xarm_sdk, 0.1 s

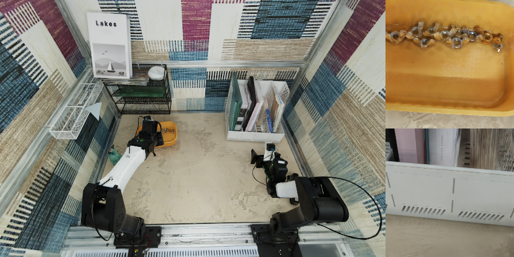R 368 -316 98, 97 -2 -26, -1 -100 4, 89. L 413 253 176, 69 6 -72, 16 -98 7, 26. Camera -104 64 904, 62 -1 -79, -2 -100 0
right.set_servo_cartesian([368.1, -316.1, 98.1, 171.7, -74.9, 7.7])
right.set_gripper_position(850)
left.set_servo_cartesian([413.0, 252.8, 176.1, 174.1, -43.4, 13.3])
left.set_gripper_position(250)

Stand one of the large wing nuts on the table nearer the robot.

left.set_servo_cartesian([434.4, 261.8, 180.4, 172.2, -41.5, 19.3])
left.set_gripper_position(205)
